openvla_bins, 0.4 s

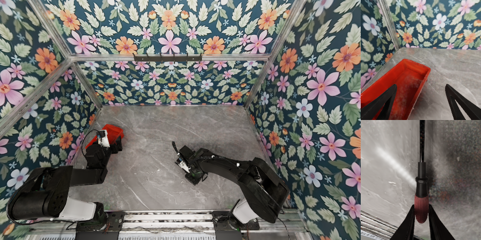R 77 309 748, 0 64 77, 65 -58 48, 22. L -396 108 806, -11 -57 81, 99 -8 8, 91. Camera 804, 0 -63 -77

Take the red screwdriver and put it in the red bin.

98 74 116 167 59 184 0 187 129 89 138 208 175 200
